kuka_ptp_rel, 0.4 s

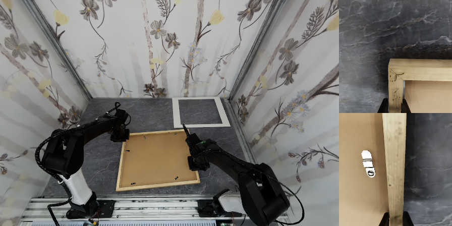R joints 26 80 42 -53 0 21, 183 -214 30, -2 -1 -100, 8 -100 1, 13. L joints -14 109 72 -47 -2 -20, 357 223 27, 12 2 -99, 8 -100 -1, 13. Camera -60 -60 803, 64 -1 -77, -1 -100 1

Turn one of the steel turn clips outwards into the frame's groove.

R: PTP_REL {A1 0.24, A2 -0.18, A3 -0.27, A4 -0.24, A5 0.34, A6 -0.01}
R: GRIP(23.7)
L: PTP_REL {A1 -0.07, A2 -0.02, A3 -0.12, A4 0.14, A5 -0.01, A6 -0.07}
L: GRIP(0.0)
